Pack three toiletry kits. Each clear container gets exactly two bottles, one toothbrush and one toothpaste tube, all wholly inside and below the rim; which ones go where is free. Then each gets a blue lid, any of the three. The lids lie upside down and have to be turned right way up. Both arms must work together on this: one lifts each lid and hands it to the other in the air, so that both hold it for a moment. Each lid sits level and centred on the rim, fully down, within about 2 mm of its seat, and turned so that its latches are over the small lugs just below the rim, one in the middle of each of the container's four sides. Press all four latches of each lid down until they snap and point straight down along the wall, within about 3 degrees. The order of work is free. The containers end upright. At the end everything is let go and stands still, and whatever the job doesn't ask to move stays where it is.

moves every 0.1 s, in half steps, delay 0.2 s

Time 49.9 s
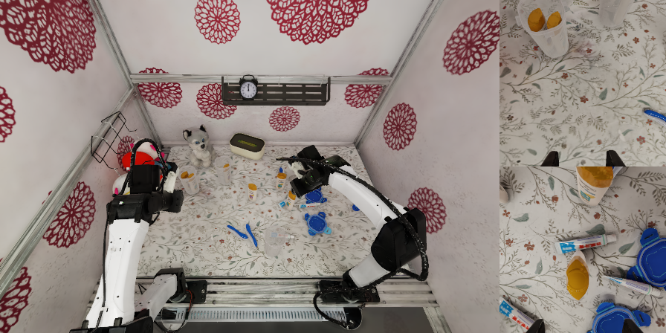C550 R550676367485594530590500544048 L439655345510582556599499484031

hold
hold
hold
L502496501
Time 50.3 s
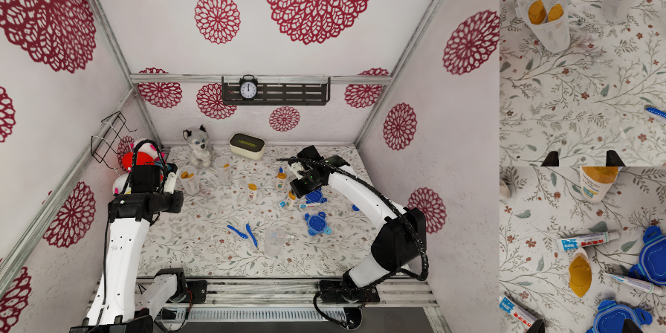C550 R550676366485595529589500545048 L438656345510583555599499485031

L502496501
L502496501
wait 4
R497502507504500502500
R492506512
R489520519505498503500
R486536520505498503500
R489554519
R489564515
R491562514
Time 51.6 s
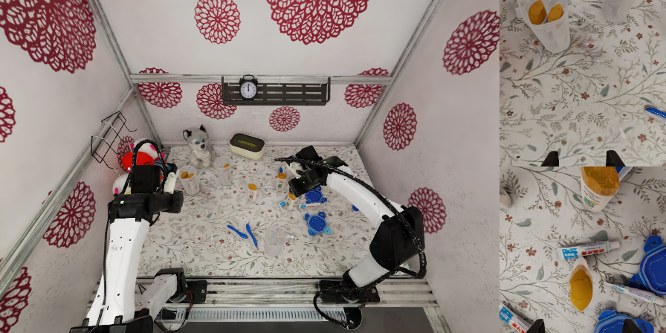C550 R548678368484594531589500546048 L438656345510583555599499485031

R491556514499498502500
R496546509
R497540507500500500500
R502532501
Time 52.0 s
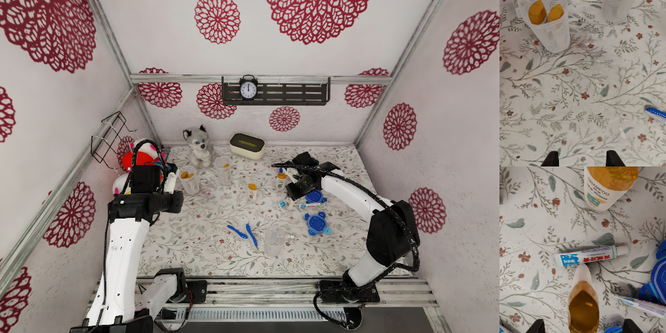C550 R547687370484594530589500547048 L438656345510583555599499485031

R504526497496500498500
R504520497
R504518495
R504514495
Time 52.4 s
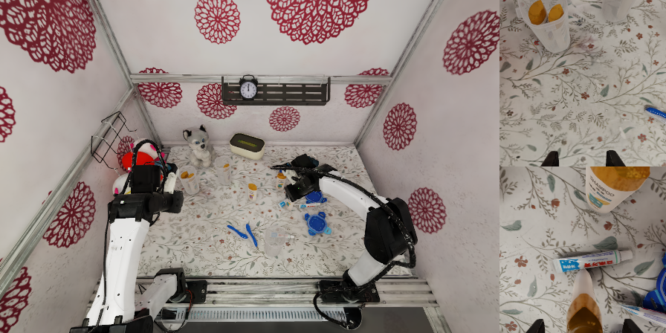C550 R547690371484594530588501547048 L438656345510583555599499485031

R504510495
R504510495
R504510495
R504510495
R504508497
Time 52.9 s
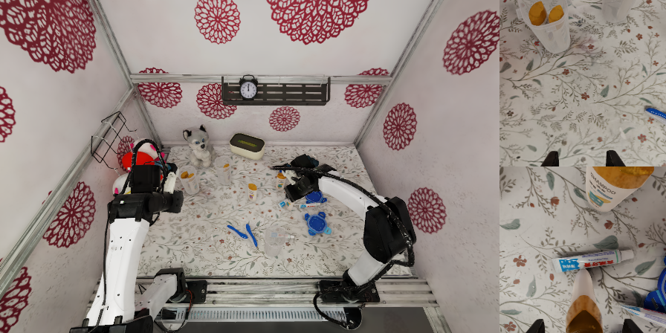C550 R547691371484594529588501547048 L438656345510583555599499485031

R503504499
hold
R502502501500502500495
R501502498500502500495
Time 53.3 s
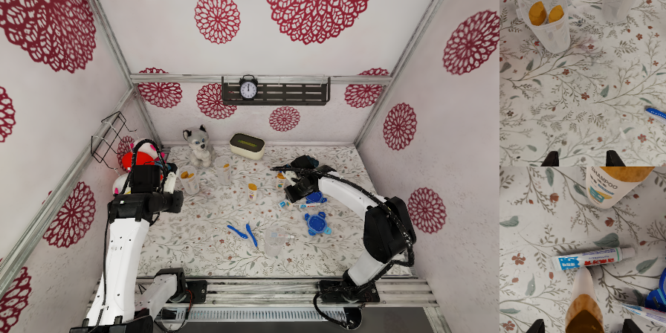C550 R547692370484594529588501547048 L438656345510583555599499485031

R500502500500502500492
R500500500500502500492
R500498500500502500492
R502498501500500500492
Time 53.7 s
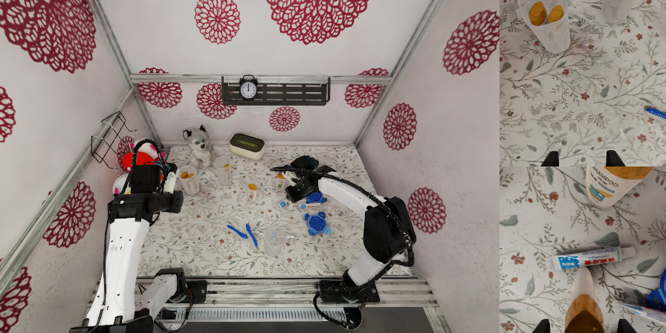C550 R547692370484595528588501547039 L438656345510583555599499485031

R502498501500500500492
R500498500500500500492
R500498500500500500492
R500498500500500500492
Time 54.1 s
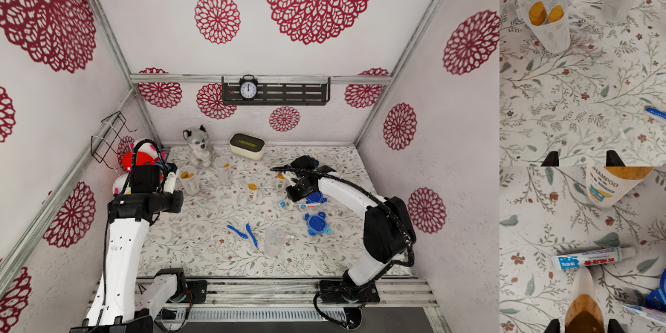C550 R547692370484595528588501547027 L438656345510583555599499485031

R500498500500500500492
R500498500500500500492
R500498500500500500495
R500498500500500500506
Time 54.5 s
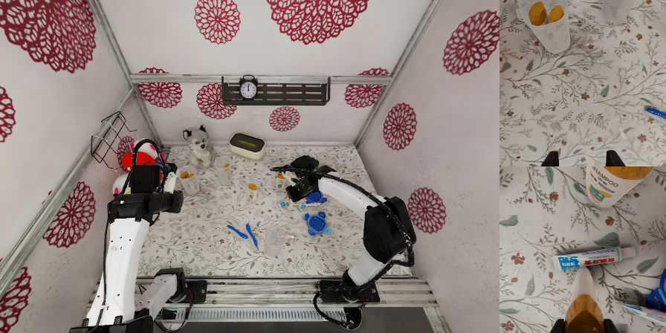C550 R547692370484595528588501547022 L438656345510583555599499485031

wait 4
R502494496498500499500
R506488492496502498500
R503472488
R501458489496502498500
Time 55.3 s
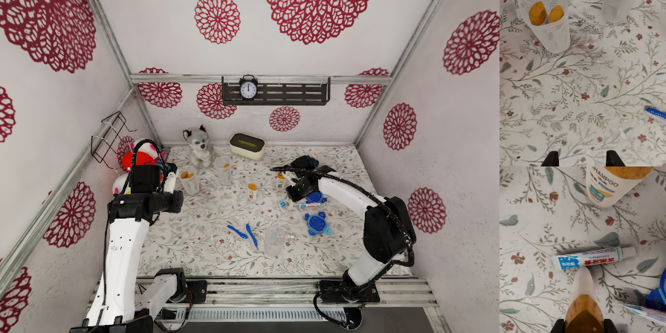C550 R547692370484595528588501547022 L438656345510583555599499485031

R492444489
R485438489502500501500
R478444476
R475446468
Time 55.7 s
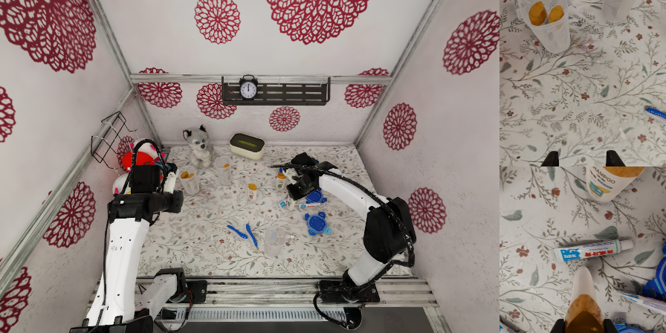C550 R547688369485596526588501547022 L438656345510583555599499485031

R468432454504498500500
R462414445508498502500
R455388430511496505500
R453372416513496506500
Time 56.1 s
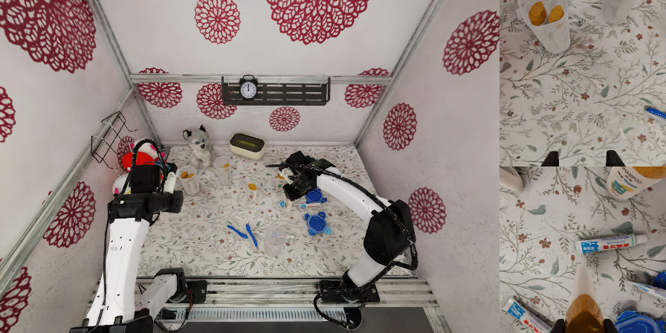C550 R542682364485596523587502549022 L438656345510583555599499485031

R457366403512496508500
R463368390512496508500
R478392382505494504500
R490414380502494501500
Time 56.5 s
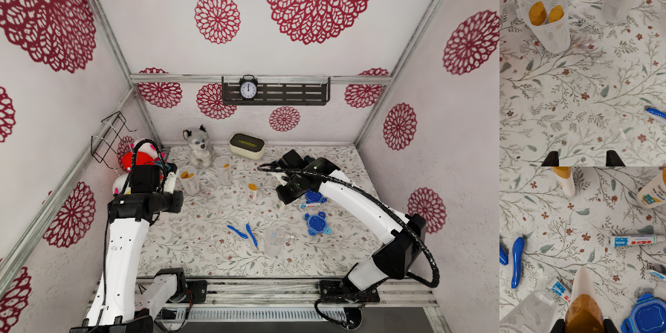C550 R531664351479594528583502556022 L438656345510583555599499485031

R503454395496494494500
R508482409495496491500
R511504439498498490500
R511512463501500494500
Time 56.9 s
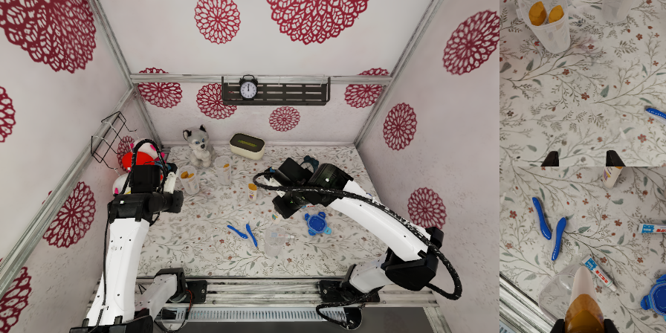C550 R525652332475593526578503563022 L438656345510583555599499485031

R515516483
R514514493504502497500
R509502500
R503494504507502503500
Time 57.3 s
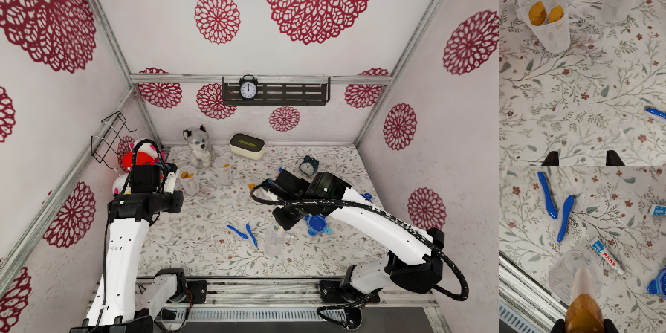C550 R526655325479595522577502564022 L438656345510583555599499485031

R501490503507502503500
R501490503507502503500
R501490503507502503500
R503490504507502503500
R503492504507500503500
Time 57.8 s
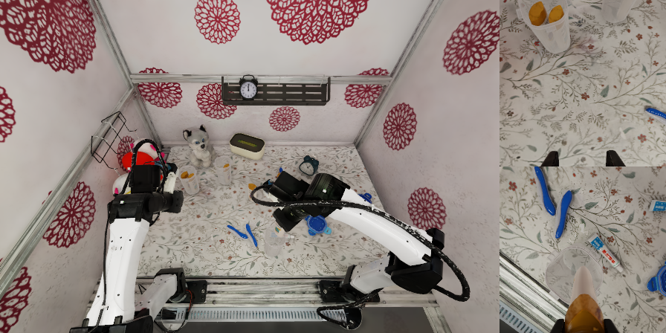C550 R527656325480596522577501564022 L438656345510583555599499485031

R501494503
hold
hold
hold
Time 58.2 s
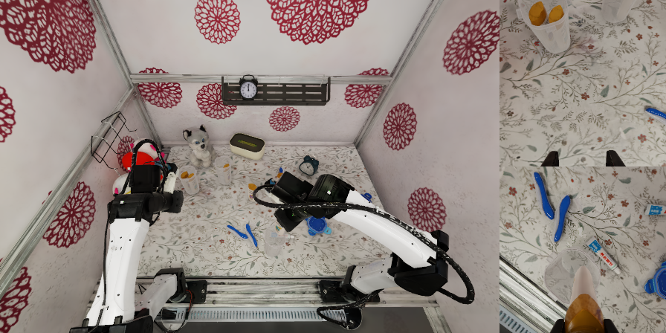C550 R527654325479595525577501564022 L438656345510583555599499485031

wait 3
R497504501
R495506502499500502500
R494514504501498503500
R494520504
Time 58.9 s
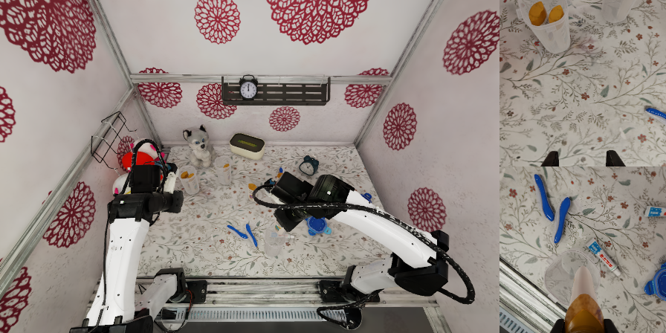C550 R527654326479594525577500564022 L438656345510583555599499485031

R495526502503496504500
R495524502504496506500
R495526502506496507500
R491528505506496507500
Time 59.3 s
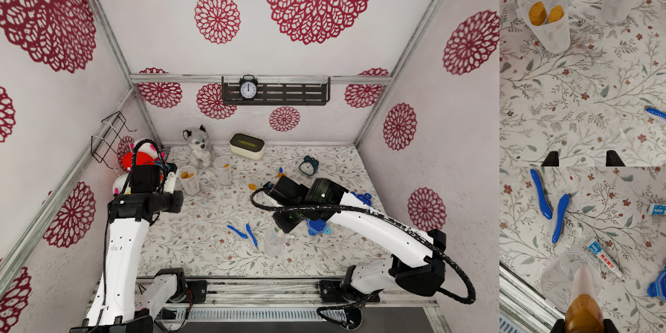C550 R527660326480595524577500564022 L438656345510583555599499485031

R489536506506496505500
R489542506506496505500
R489544506506496505500
R489544508508498506500
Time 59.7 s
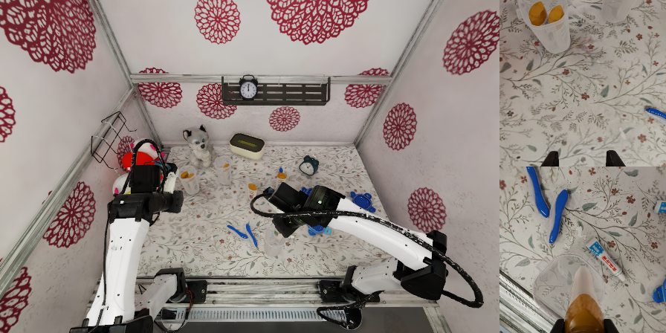C550 R527666326479595525577500564022 L438656345510583555599499485031

R489544508509498504500
R490546507507498503500
R493540506505498503500
R496536505
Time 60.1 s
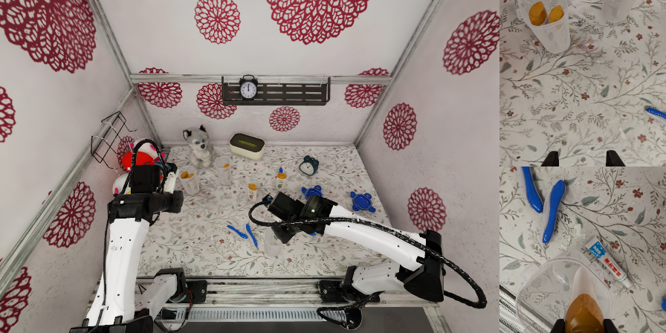C550 R527676325480595525576498565022 L438656345510583555599499485031

R497524501504498502500
R500516500503498499500
hold
hold
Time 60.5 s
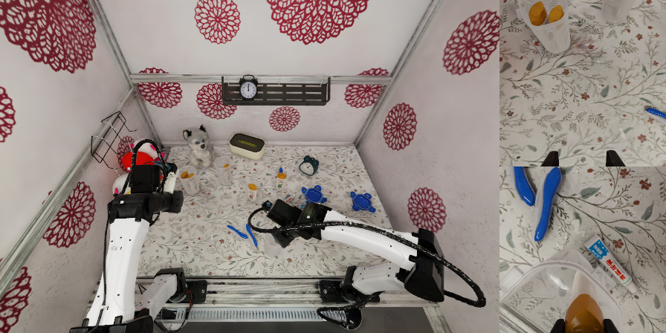C550 R528684325482595525576497565022 L438656345510583555599499485031

hold
hold
hold
hold
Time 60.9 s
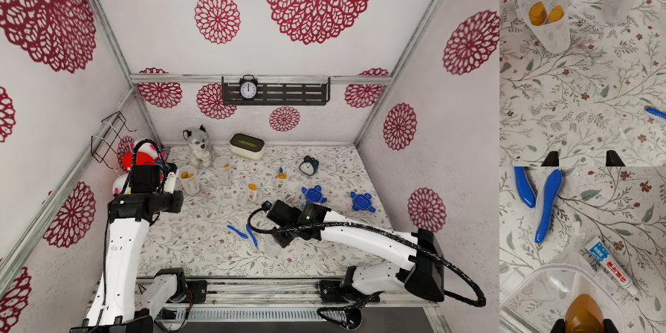C550 R528684325482595526576497565022 L438656345510583555599499485031

R501500498500500500514
R501500498500500500509
hold
R505502498
R509496495497500496500
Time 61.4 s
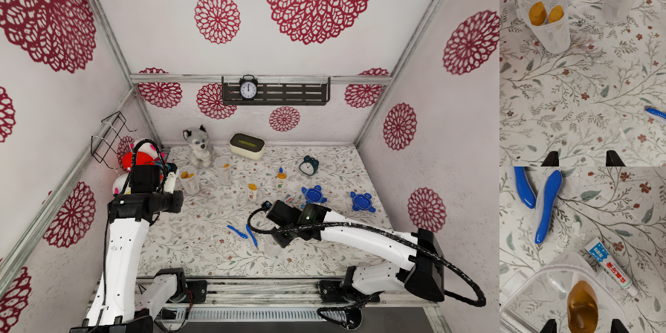C550 R527684325481595527575496566032 L438656345510583555599499485031

R511490494
R511474494496498494500
R511458494495498496500
R492438507496490498500
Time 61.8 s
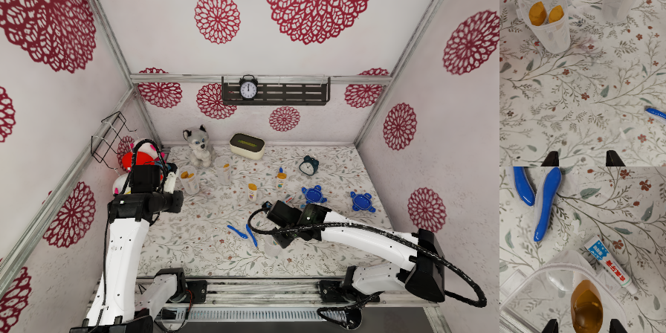C550 R528685324482595526575496566031 L438656345510583555599499485031

R478434518496484500500
R453444549495474502500
R438462575492466503500
R428484610492460503500
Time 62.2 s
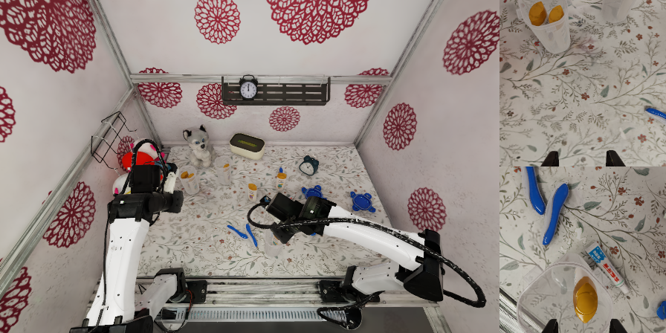C550 R526676326480594527573496569031 L438656345510583555599499485031

R425492631493456506500
R433504647498454510500
R445512655499456511500
R465522645501462512500
